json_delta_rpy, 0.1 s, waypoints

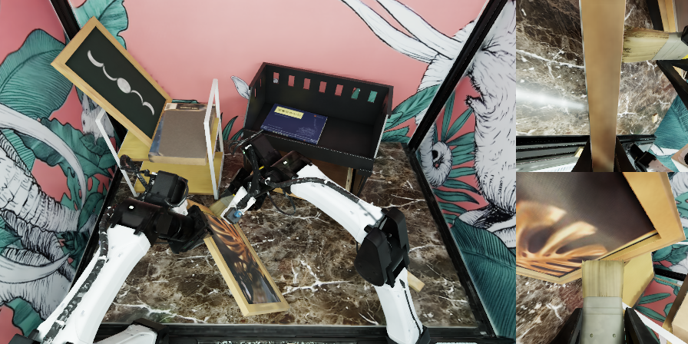R 345 129 190, 8 66 -75, 38 68 63, 37. L 231 181 200, 28 -43 -86, 45 -73 52, 14. Camera -120 52 880, 63 0 -77, 1 -100 0

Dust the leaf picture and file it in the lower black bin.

{"right": {"position": {"x": 1.1, "y": -0.5, "z": 4.9}, "rotation": {"roll": 0.6, "pitch": -0.6, "yaw": 0.0}, "grip": 0.00}, "left": {"position": {"x": -1.9, "y": 0.8, "z": -3.0}, "rotation": {"roll": 0.5, "pitch": 1.5, "yaw": 0.1}, "grip": 0.00}}
